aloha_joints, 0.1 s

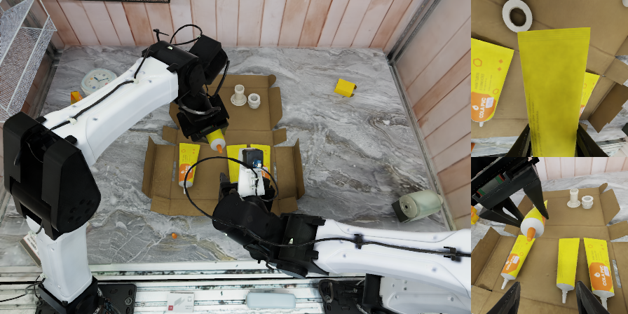R joints 70 83 41 1 46 44, 236 -14 136, 85 24 -47, 17 -97 -19, 56. L joints -33 118 106 -68 12 -55, 349 36 124, 3 -27 -96, 35 -90 26, 40. Camera -5 8 702, 45 -3 -89, -2 -100 3
[-0.577, 2.065, 1.849, -1.183, 0.212, -0.957, 0.43, 1.220, 1.451, 0.721, 0.018, 0.810, 0.768, 0.61]

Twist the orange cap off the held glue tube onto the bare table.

[-0.594, 2.073, 1.836, -1.156, 0.241, -0.989, 0.32, 1.160, 1.514, 0.745, 0.164, 0.804, 0.723, 0.62]
